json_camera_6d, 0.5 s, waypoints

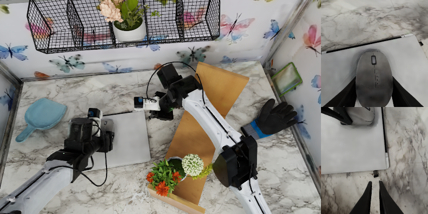R -30 28 801, -52 38 76, -7 -91 41, 17. L -213 104 775, 14 -18 97, 99 6 -14, 63. Camera 767, 0 -47 -88
{"right": {"position": [-0.030, 0.028, 0.801], "rotation": [-0.852, -0.156, -0.500, -0.072, -0.911, 0.407], "gripper": 0.017}, "left": {"position": [-0.213, 0.104, 0.775], "rotation": [0.030, -0.982, -0.185, 0.989, 0.056, -0.135], "gripper": 0.063}}

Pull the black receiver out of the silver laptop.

{"right": {"position": [-0.039, 0.049, 0.834], "rotation": [-0.811, -0.256, -0.526, -0.036, -0.876, 0.481], "gripper": 0.043}, "left": {"position": [-0.214, 0.112, 0.780], "rotation": [0.034, -0.987, -0.158, 0.990, 0.055, -0.132], "gripper": 0.050}}
